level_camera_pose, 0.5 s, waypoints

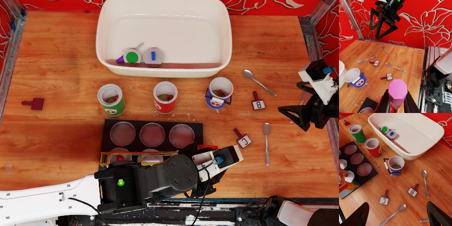R 323 597 287, -59 64 49, 65 2 76, 81. L 141 583 128, 85 38 37, 36 9 -93, 16. Camera 860, 3 93 37, 100 -3 0
R581649322441564549565502576081 L535646282585538537536509407016

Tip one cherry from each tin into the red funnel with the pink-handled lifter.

R581649322441564549565502576082 L529645294591534524534471410000
